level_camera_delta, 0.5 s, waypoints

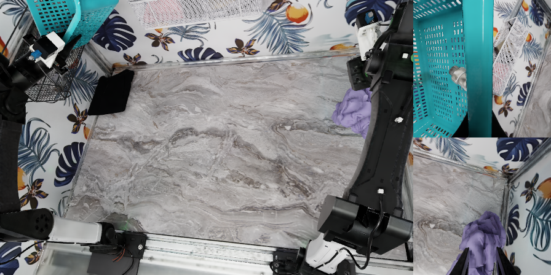R 251 540 401, 11 78 62, 98 -19 6, 31. L -414 355 483, 66 8 75, 40 80 -44, 11. Camera 843, -21 88 43, 97 24 0

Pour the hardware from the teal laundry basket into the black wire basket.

R500500500499500500491 L500492500505500500489
